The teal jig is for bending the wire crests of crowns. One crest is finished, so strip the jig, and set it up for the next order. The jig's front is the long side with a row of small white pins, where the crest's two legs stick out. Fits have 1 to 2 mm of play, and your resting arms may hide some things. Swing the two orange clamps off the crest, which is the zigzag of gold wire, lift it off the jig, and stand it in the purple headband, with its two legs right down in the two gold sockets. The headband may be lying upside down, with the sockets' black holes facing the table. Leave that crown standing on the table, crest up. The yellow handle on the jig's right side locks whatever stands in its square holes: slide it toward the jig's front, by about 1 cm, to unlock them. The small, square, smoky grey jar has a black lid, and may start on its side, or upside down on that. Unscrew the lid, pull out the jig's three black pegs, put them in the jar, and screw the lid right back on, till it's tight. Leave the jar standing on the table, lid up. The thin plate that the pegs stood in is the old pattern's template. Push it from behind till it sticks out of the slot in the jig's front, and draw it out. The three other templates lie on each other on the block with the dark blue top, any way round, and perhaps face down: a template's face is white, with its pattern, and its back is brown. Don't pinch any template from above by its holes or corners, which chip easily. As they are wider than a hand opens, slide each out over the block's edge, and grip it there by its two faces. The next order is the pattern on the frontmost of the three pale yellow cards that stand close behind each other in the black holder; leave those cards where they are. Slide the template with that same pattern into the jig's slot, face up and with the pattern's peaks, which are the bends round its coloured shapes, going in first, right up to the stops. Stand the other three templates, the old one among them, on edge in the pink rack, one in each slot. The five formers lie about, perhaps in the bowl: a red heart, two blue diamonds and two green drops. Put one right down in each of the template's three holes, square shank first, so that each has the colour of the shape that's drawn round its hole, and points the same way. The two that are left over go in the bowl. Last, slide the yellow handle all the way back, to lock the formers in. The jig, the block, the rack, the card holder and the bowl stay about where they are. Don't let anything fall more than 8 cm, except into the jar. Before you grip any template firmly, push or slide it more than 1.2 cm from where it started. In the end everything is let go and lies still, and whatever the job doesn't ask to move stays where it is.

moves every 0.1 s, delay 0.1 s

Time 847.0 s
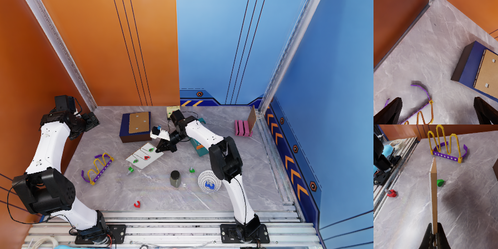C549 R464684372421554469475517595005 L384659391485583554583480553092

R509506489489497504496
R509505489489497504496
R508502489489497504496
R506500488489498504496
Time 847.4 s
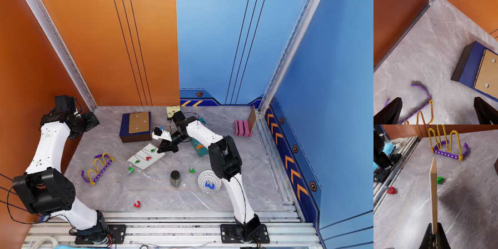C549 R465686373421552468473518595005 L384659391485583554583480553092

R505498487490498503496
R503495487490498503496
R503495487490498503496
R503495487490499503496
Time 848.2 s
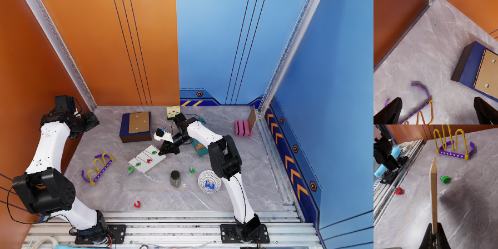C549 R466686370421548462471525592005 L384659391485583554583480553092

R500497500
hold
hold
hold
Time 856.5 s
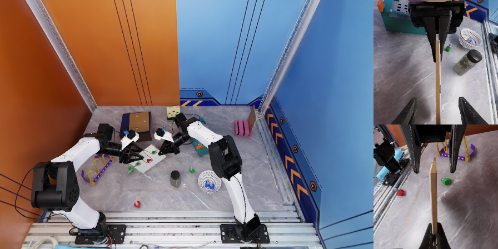C549 R466685370420547462471525592005 L449680365585552511527476407049

L500499500500500499484
L500499500500500499484
L500499500500500499484
L500499500500500499484
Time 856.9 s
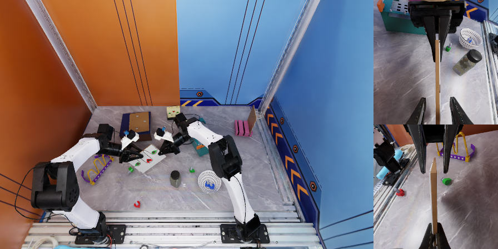C549 R466685370420547462471525592005 L449680365585552511527476407024

L501499500500500500485
L501499500500500500488
L500499500500500499491
L500499500500500500494
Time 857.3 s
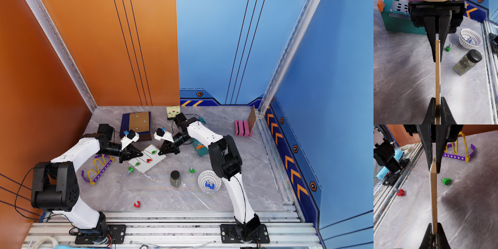C549 R466685370420547462471525592005 L449680365585552511527476407005

L500499500501500500495
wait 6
R500500500500500499540
R500500500499500499540
R500500500500500500526
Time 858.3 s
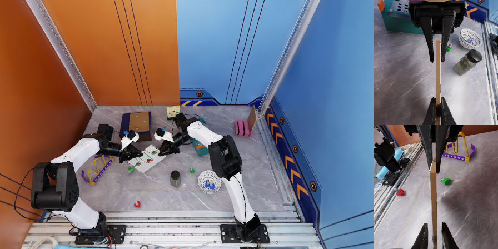C549 R466685370420547462471525592042 L449679365585552512527476407005

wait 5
R502501496499499499500
R505502492498497498500
R510498496498498499500
R513494502
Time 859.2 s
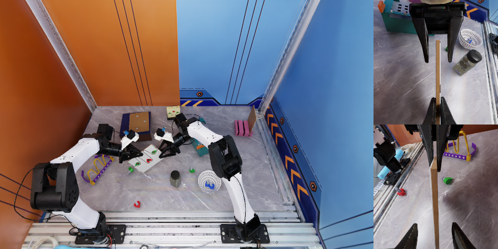C549 R467685368421547461470527592043 L449679365585552512527477407005

R514493507
R512494506
R509500503499499500500
R507504500
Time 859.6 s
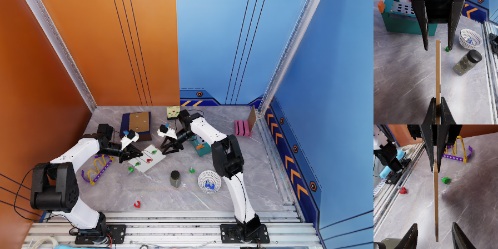C549 R471681372420547463471524593043 L449679365585552512527477407005

R506505502498499500500
R505504504
R506505505498500500500
R505507503
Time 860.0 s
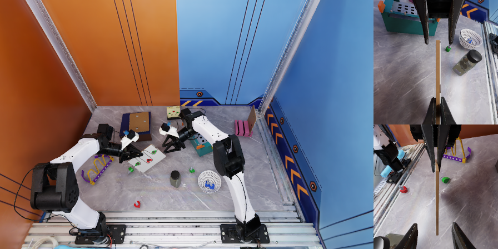C549 R473678373420548464471523593043 L449679365585552512527477407005

R503510501497500499500
R501511500497499499500
R499511499497499499500
R499511499497499499500
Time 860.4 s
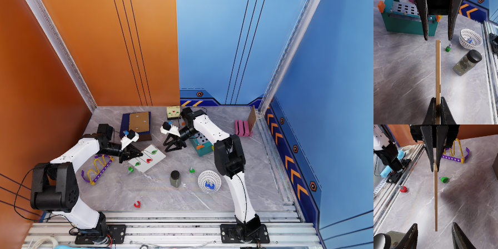C549 R474678373420548464471523593043 L449679365585552512527477407005

R499512499497499499500
R499511500
R499508499
R499503499
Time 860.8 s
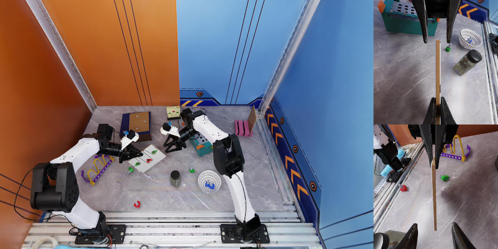C549 R474681374421548462471525592043 L449679365585552512527477407005

hold
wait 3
R513497508504505500500 L504499507498496495496
R525495516509509498500 L508496514496492491496
R525494515509509498500 L508497513496492491496
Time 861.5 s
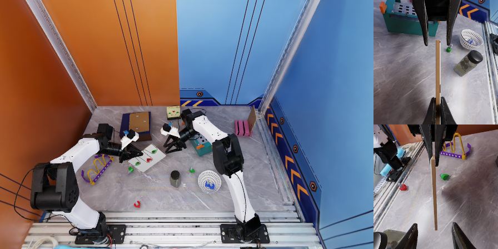C549 R476683374420548463473526593043 L450679367585551514530476408005

R532485516512511497500 L509497509495494491496
R536482513513511496500 L508496506495495491496
R543485509512513494500 L508497504495495491496
R534489510510511495500 L507498501496497493496
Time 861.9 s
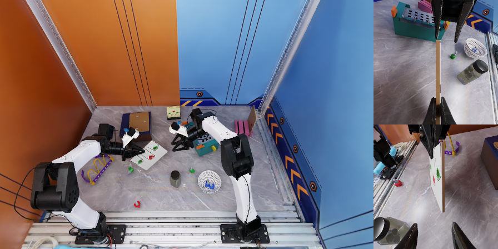C549 R487680377417551476483520597043 L451680369587546518535470411005

R535492508509511494500 L507497501497497493496
R538496505509512494500 L507495502498497493496
R545497501509514492500 L508496501497497493496
R536494502509512493500 L507494500498498494496
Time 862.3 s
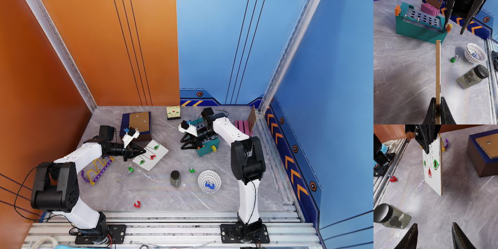C549 R498679377417554486495517598043 L452681370588544520537465414005

R536494503510513493500 L507492501499498494496
R537498500510513493500 L506493501499497493496
R544502495508515492500 L507493501499497493496
R536500500508513493500 L506492501500498494496
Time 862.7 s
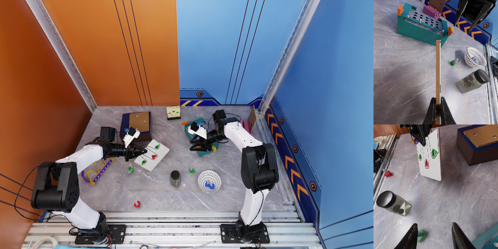C549 R509678376418558499507511599043 L453682371588541521539460417005

R535501498508513493500 L506489502501498494496
R535505493507514493500 L506489502501497494496
R541508486506516492500 L507491501500497494496
R533504493506513493500 L506490500501498495496
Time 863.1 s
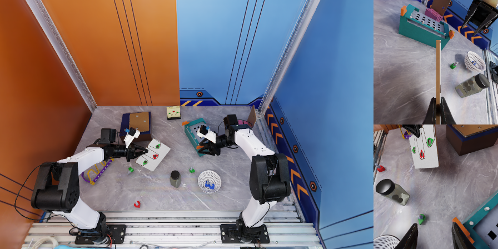C549 R520679372421560511519508598043 L455683371589539523540455420005

R531506493507513493500 L505488503502497495496
R532511489506513493500 L505488504502496494496
R531514484504513493500 L505489503502496494496
R530511488505513493500 L506488504501496494496
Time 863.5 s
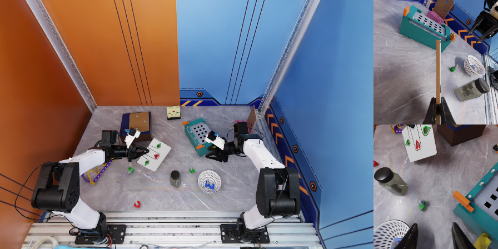C549 R529681366425562521531505595043 L456683372590536525542451423005

R526509491506512493500 L507486506501495493496
R519509495504509494500 L508487507501494492496
R513506500503506495500 L508488507500493492496
R508504505503504496500 L507488509500491491496
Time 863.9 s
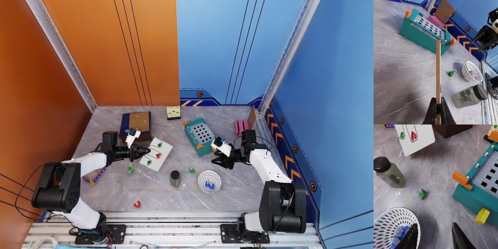C549 R534682363428563528537502593043 L458683373591532528542445427005

R507504504503504496500 L507487512500490491496
R507504504502504496500 L506488514500488490496
R507505503502504496500 L506488517499487490496
R506503503502503496500 L506490519498484488496
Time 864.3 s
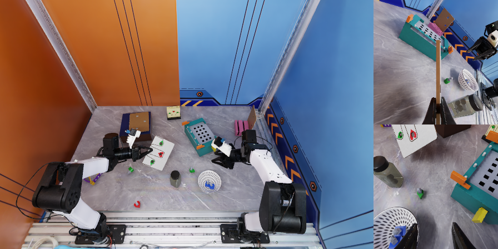C549 R535683364429564530539500592043 L461682374591524534542437435005

R504501502502502497500 L505489521497482487496
R502500502 L506490522495480484496
L506490523494479482496
L507491523493478481496
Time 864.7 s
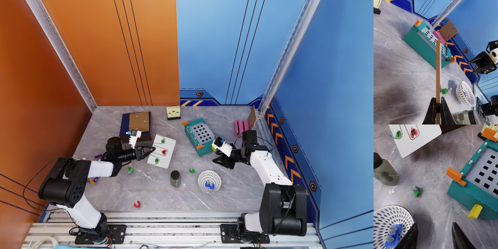C549 R536683364431565532540498592043 L464684377588520543542426447005

L507491522492477480496
L506489522493476479496
L505489523493475479496
L504490523492474479496
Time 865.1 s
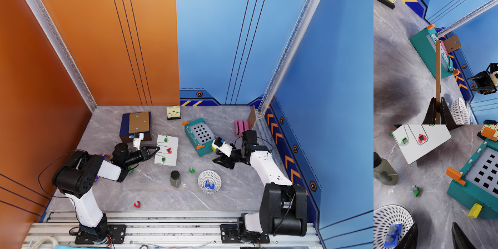C549 R536683364432566532540498591043 L469689382581515556537412470005

L503489523492474478496
L502489523492474478496
L501490523492473478496
L504488523493474478496
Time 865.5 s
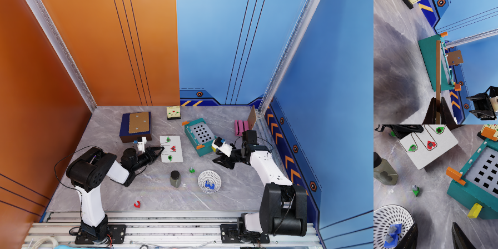C549 R536683364432566532540498591043 L473694384573516567530405490005

L506485523495475478496
L502479521500480482496
L501477519503484485496
L501475516504486486496
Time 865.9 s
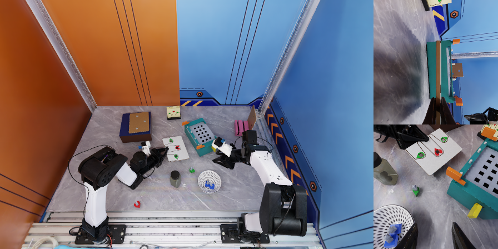C549 R536683364432566532540498591043 L478697386565517574521402504005

L505476515505488487496
L505477512505490489496
L505478511506492490496
L502479512507493491496
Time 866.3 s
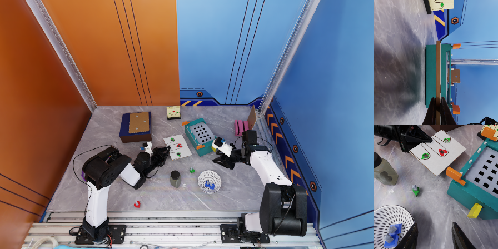C549 R536683364432566532540498591043 L480697388561515578515401507005

L502481512507493492496
L503481511507494493496
L503478510508494493496
L501477510508494493496
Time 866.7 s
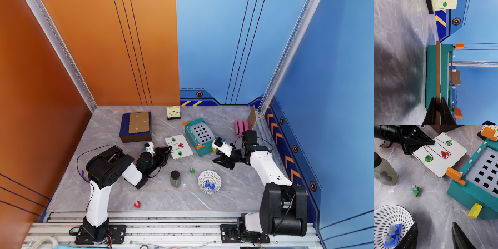C549 R536683364432566532540498591043 L482698389561516578515401508005

L498477509508494493496
L497478508507495493496
L497477508507495493496
L497477508508495493496
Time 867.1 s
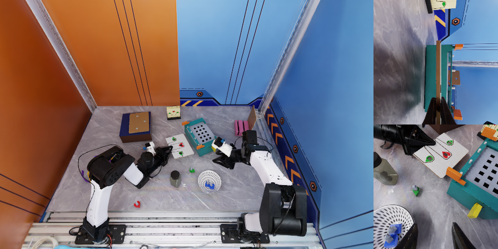C549 R536683364432566532540498591043 L482698390560515579514401508005

L497478507508495494496
L498482505506497495496
L499487502504498497496
L500492501503500498496
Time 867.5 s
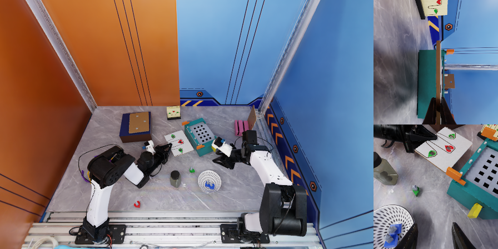C549 R536683364432566532540498591043 L482694392557509582510401504005

L501495500
L501497500
hold
hold
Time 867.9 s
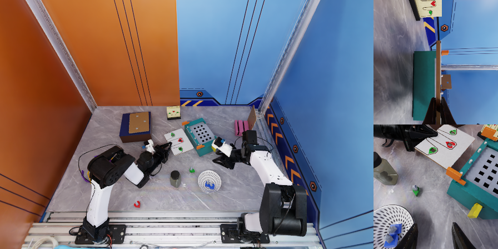C549 R536683364432566532540498592043 L482692392557506582508400502005

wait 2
L503502501
L505503502
L505503502499500500496
L506505502
L507506502497501501496
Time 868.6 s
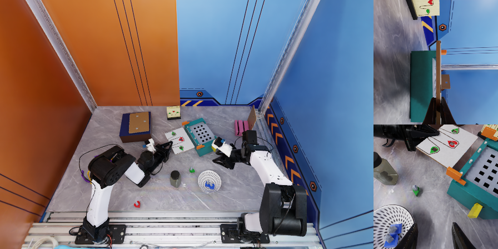C549 R536683364432566532540498592043 L483691393557504582507400500005

L506507502
L504509500497501501496
L502511499497500502496
L501511499496500502496
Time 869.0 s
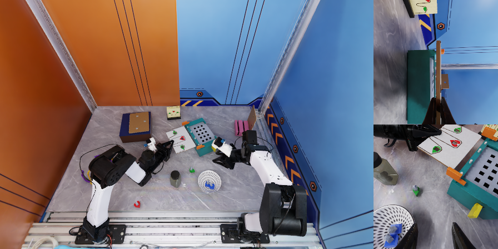C549 R536683364431566532540498592043 L484691394558504581507400500005

L501508499497500501496
L500507499497500501496
L500506499
L500506499
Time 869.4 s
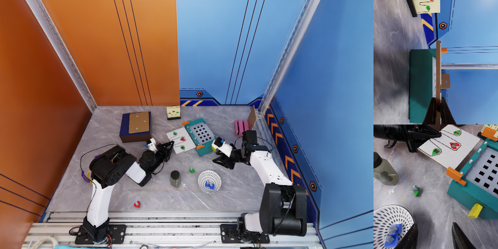C549 R536683364431565532540498592043 L485692393558506581507400502005

L500504499
L500503499
L500502500
hold
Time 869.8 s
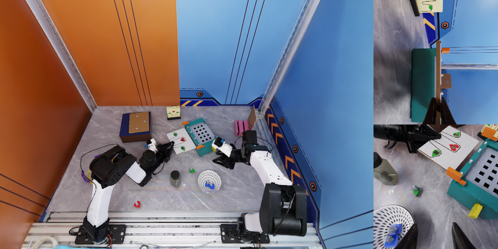C549 R536683364431565532540498592043 L485693393558507581508400503005

hold
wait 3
L501501501
L503501503500499501496
L505501504
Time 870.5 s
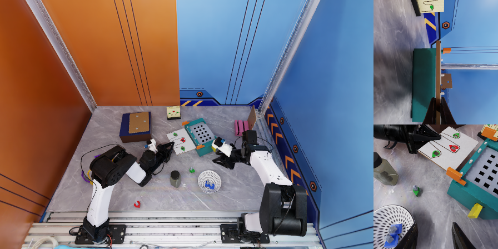C549 R536683364431565532540498592043 L485694393558508581508400503005

L507499505
L506498505
L506499505
L506499505
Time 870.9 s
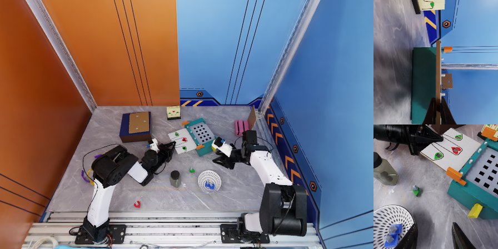C549 R536683364431565532540498592043 L487693394558507581508400503005

L506499505
L507500505501499499496
L507501505
L507501504
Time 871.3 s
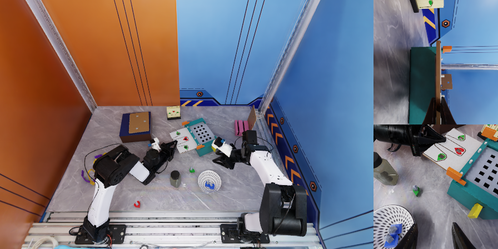C549 R536683364431565532540498592043 L490693396558506581507400502005

L507502503
L505501503
L502501503
L501501502
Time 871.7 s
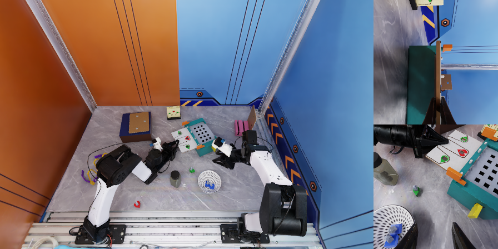C549 R536683364431565532540498592043 L491693396558506581507400502005

hold
hold
hold
hold
hold
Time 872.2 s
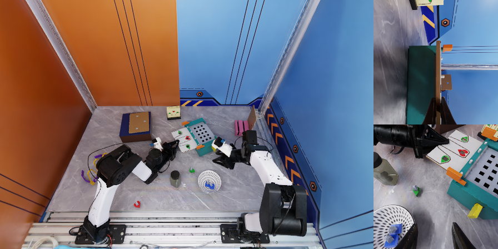C549 R536683364431565532540498592043 L492693396558506582507400502005

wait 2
L504502503500500499496
L509502506501499498496
L513504508
L514505508
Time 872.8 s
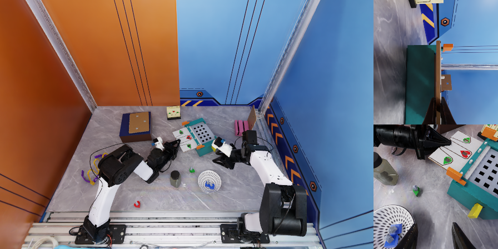C549 R536683364431565532540498592043 L495694398558504582505400501005

L515505508500499498496
L516505509
L517506509
L516506509500500500496
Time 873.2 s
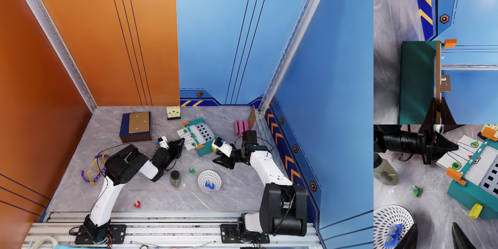C549 R536683364431565532540498592043 L501694401558502582503400500005

L510506506
L508505505
L507504504
L509503504
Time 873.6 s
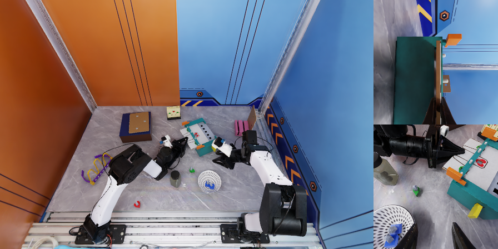C549 R536683364431565532540498592043 L504695403558501582502400500005

L506503503
L505503503499500501496
L505502503
L507502503500500500496
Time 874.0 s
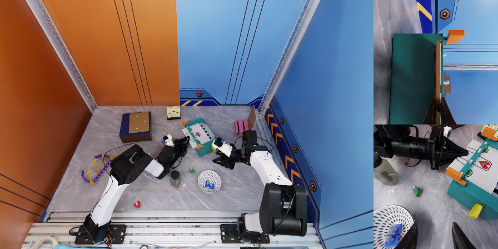C549 R536683364431565532540498592043 L507694404558501582502400500005

L507501503
L505501502
L502501501
hold
